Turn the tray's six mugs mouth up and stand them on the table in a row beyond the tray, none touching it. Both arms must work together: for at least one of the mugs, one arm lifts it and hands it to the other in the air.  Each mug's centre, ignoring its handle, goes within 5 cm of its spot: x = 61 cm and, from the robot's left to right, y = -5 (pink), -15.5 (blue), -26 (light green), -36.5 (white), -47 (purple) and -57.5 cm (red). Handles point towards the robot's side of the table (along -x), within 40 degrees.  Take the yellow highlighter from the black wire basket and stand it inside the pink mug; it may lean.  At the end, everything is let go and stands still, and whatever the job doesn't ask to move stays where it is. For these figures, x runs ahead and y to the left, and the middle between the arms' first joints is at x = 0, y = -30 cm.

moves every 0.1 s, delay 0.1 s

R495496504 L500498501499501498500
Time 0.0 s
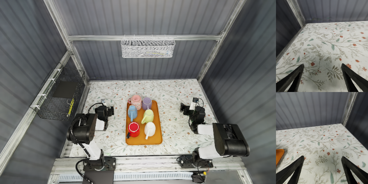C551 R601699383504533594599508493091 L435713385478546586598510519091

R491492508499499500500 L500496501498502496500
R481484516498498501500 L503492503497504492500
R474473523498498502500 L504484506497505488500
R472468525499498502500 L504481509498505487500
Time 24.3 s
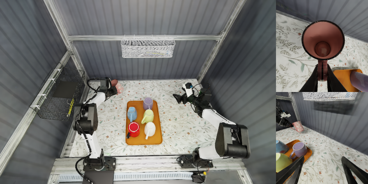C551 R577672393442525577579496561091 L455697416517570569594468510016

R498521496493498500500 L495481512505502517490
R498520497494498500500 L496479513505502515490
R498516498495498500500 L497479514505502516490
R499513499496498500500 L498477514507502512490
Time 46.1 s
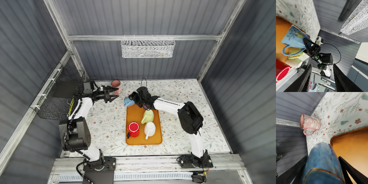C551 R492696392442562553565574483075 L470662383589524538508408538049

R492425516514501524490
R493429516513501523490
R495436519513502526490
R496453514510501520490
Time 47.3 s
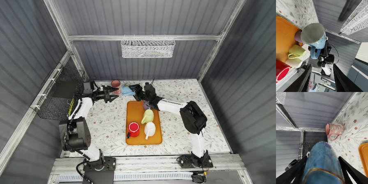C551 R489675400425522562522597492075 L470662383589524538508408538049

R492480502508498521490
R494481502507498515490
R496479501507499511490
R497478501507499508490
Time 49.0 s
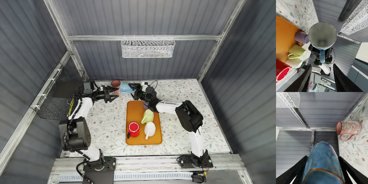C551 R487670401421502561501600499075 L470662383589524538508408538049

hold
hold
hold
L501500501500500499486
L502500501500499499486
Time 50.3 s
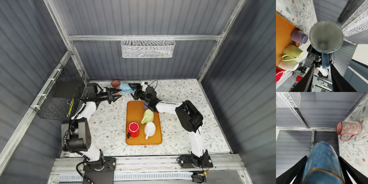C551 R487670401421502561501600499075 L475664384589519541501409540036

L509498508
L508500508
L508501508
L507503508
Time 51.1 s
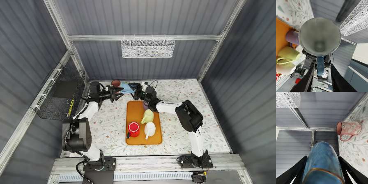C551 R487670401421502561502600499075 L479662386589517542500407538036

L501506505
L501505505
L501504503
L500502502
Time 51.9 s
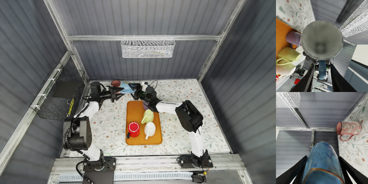C551 R487670401421502561502600499075 L479663387589518543499408539036

L500499500500500499464
L500499500500500500486
R499500498 L499499499498500499487
R499500498 L499500499498500499487
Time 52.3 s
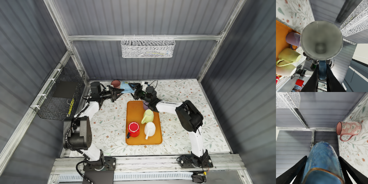C551 R487670401421502561501600499075 L480663388589517543500407537014

L500499499497500499487
R500501499500500500518
R500501499500500500518
R503502498500500500516 L499499499
R506506497 L500495499503501500490
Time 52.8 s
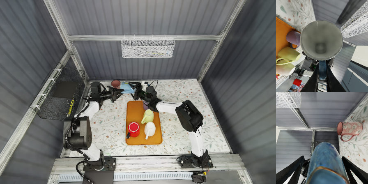C551 R487669401421501561501600499091 L480664388589518543498409542014

R516506491 L496492501504502501490
R526506485498500498500 L493489504504502501490
R538505483497500498500 L490486510507501503490
R545501484497500497500 L487481516511500505490
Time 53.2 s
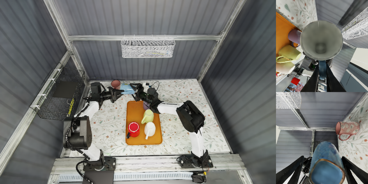C551 R491670399421501561501600499091 L479666388588520542498412547014

R540503486497499498500 L488479516514500506490
R539511489495498496500 L493483519515499509490
R538519491493496495500 L497488522516498512490
R542525492491496494500 L499491527517496515490
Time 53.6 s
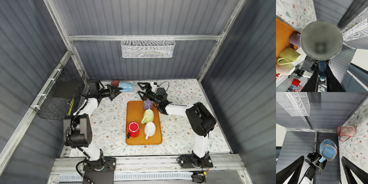C551 R505665397422499563500600502091 L476664392587523544500411545014

R531524492492496494500 L500491522516497513490
R530524491491496495500 L503490521516498514490
R532526491490495495500 L505489521517498515490
R539529491488495494500 L505488526518497517490
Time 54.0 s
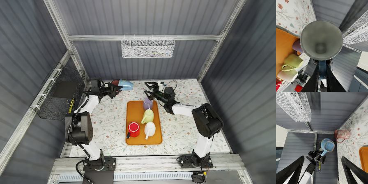C551 R517666398422500562501600501091 L476666397582530548508410542014

R533528493489496495500 L503486522517498515490
R532528491488495495500 L503486521517498516490
R533532489486494496500 L502486521517498517490
R538534487485494496500 L504485523518498519490
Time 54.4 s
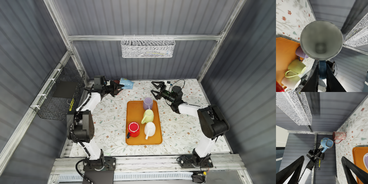C551 R529666399421502562502600500091 L478668402576538552519410538014

R531531489486495496500 L504484521517500516490
R530530487486495497500 L503484520517500516490
R531530486485494498500 L502485520517500517490
R537532484484494498500 L503485521518500519490
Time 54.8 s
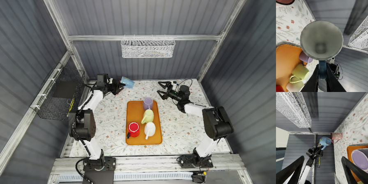C551 R542667399420504560503600498091 L479670406569547555532412535014

R531530486484495499500 L503482519517500516490
R529529484484495500500 L502482519517501518490
R530529482484494501500 L502483520517501519490
R532529482484494501500 L502484522518501520490
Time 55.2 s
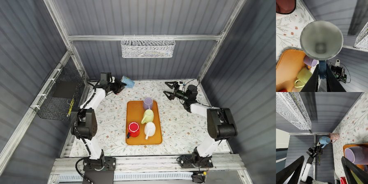C551 R553668399420506560503600495091 L481671408563553557543415532014

R529528483485495502500 L503488523518501524490
R520527482485495502500 L502491523519502527490
R507526482486494502500 L501494524519502530490
R500525484486495502500 L499496524519503531490
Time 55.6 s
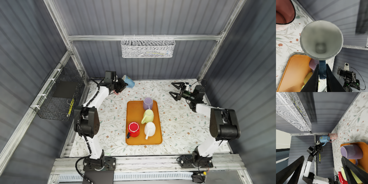C551 R564669399419506559503600493091 L483675411552562559560424527014

R497524486486496502500 L497499525518503532490
R498524487486497501500 L496500526518503532490
R498524488487498501500 L494503525517504532490
R499524489487498501500 L494504525517504532490
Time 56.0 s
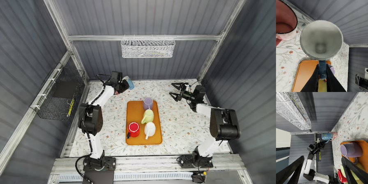C551 R564670397418507556503600492091 L484683413537571560579442520014

R499521491488499501500 L493506525516505532490
R500516494490499501500 L492507525516505532490
R500510496493500501500 L492505525516506530490
R500505498496500500500 L492501524516505526490
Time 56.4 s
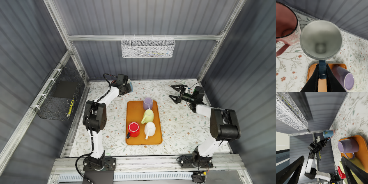C551 R563675395417511554502598482091 L483695415518579559594469512014

R500502499 L492497524516504522490
L493493522515503518490
L493494519513502516490
L493495517512502514490
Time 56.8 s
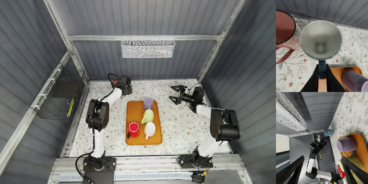C551 R563675394417513554502598480091 L482699417510578561598482507014

L494496515511502512490
L495495515510501511490
L496495515510501511490
L496494515511501511490
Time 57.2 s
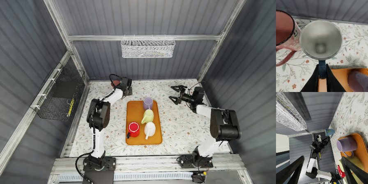C551 R563675394417513554502598480091 L481702417505579562599490504014

L496492515511501510490
L496489515511500508490
L496487516510500507490
L497486515510500506490
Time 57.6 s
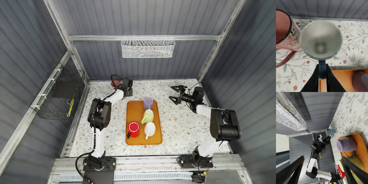C551 R563675394417513554502598480091 L481704417502578562600495503014

L497486515510500505490
L497485515510500505490
L497484515510499505490
L498486514510499504490
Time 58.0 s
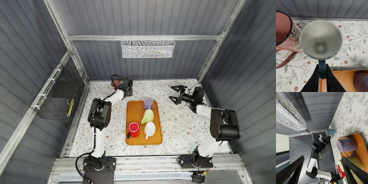C551 R563675394417513554502598480091 L481704418501577564600498502014

L499488511508499502490
L500491508506500501490
L500495504
L500498501
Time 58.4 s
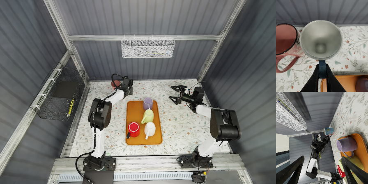C551 R563675394417513554502598480091 L480701421498572569600500502014

hold
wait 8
L500502500
L500505500
L500512502
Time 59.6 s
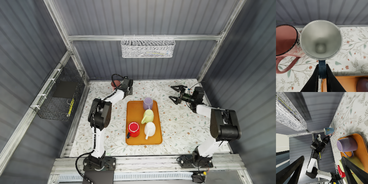C551 R563675394417513554502598481091 L480702421498572569600500502014

L501518504
L501521505
L501525505
L500522504
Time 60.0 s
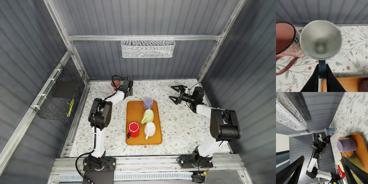C551 R563675394417513554502598481091 L480705421498572569600500502014

L500517503
L500510503
L500506503
L500507503
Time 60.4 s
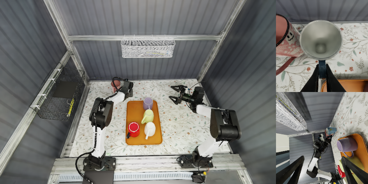C551 R563675395417513554502598481091 L480708421498572569600500502014

L500508502499500499490
L499509501498500500529
L499509501498500500529
L499507498498500500522
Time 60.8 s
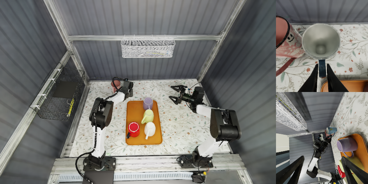C551 R563675395417513554502598481091 L481707422499570571600499502041

L498506492496500501500
L499498483494501501500
L501489474492501501500
L515481465489505501500
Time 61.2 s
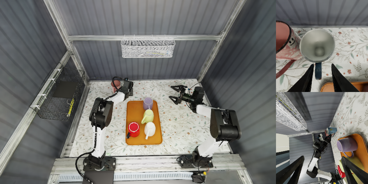C551 R563675395417513554502598481091 L481706422499569572600499502041

L527477460486508502500
L536485461484509502500
L539493464482509502500
L536499465481509502500
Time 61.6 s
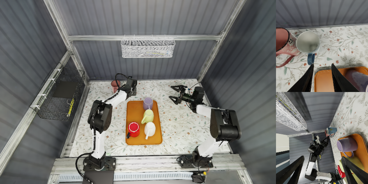C551 R563675395417513554502598481091 L493694415505572569600499493041

L523507470483506502500
L523514469482506503540
L525521467480506504540
L533519466480507504529
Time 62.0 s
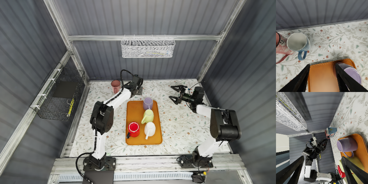C551 R563675395417513554502598481091 L502689410510575565599499487071

L527522469481506504510
L524528467480507505505
L520532467479507506500
L520531468479507507500
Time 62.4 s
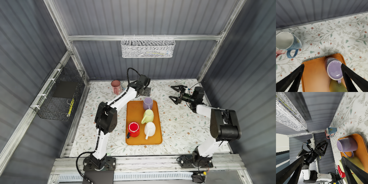C551 R563675395417513554502598481091 L514686405514579559598498479090

L518529469480506507500
L512528470482505506500
L506530473482504506500
L502532476483504506500
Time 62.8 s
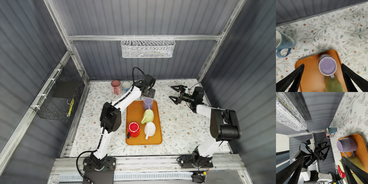C551 R563675395417513554502598481091 L521688400516584552596499472090

L502532479483504506500
L502532478484504506500
L503530478484504506500
L503529478485504506500
